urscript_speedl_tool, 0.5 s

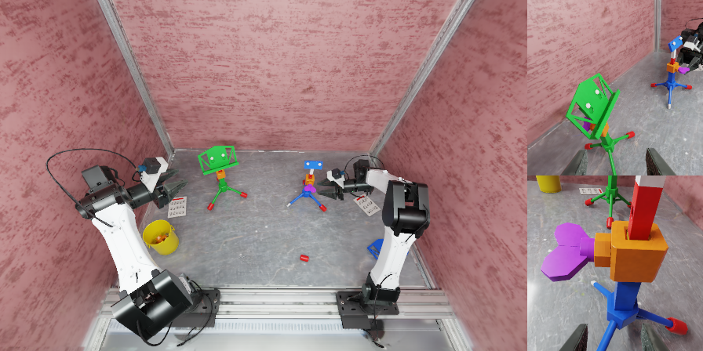R 267 738 535, -92 37 14, 11 -10 99, 44. L -241 500 394, 67 21 71, 68 19 -71, 46. Camera 863, 2 78 63, 100 -3 0

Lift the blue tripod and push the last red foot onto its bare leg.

speedl(in_tool([-0.006, 0.022, 0.016, 0.03, 0.02, 0.00]), a=5) # right
rq_move(133) # right
speedl(in_tool([0.000, 0.000, 0.000, 0.00, 0.00, 0.00]), a=5) # left
rq_move(126) # left
